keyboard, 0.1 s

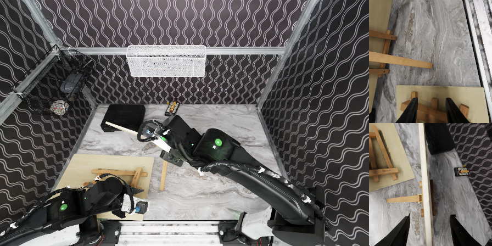R -49 473 286, -39 73 57, 42 -41 81, 54. L -175 659 164, 56 77 32, -12 46 -88, 39. Camera 800, 0 78 63, 100 0 0

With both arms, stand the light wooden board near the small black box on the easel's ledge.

R> a1 r7 s2 i1 j1
